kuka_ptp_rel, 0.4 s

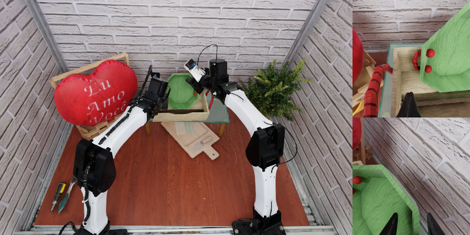R joints 17 123 121 -20 -16 -33, 595 -80 288, 77 51 -39, 64 -65 40, 39. L joints -30 112 105 -30 -20 -15, 511 77 241, 80 -7 -59, -8 -100 1, 0. Camera -129 61 883, 63 -7 -77, -7 -100 4

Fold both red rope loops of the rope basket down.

R: PTP_REL {A1 0.21, A2 -8.88, A3 -8.83, A4 -0.93, A5 4.00, A6 5.57}
